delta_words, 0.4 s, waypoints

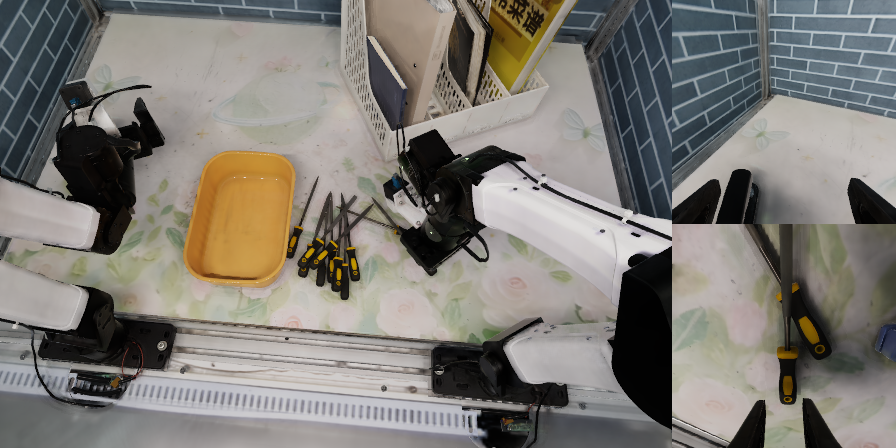R 152 660 262, -2 100 2, 80 1 60, 27. L -377 576 484, -29 14 95, 95 -4 30, 93. Camera 710, 0 90 43, 100 0 0

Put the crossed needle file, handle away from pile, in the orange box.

R left 3 down 32 away 8 tipaway 2 tipleft 1
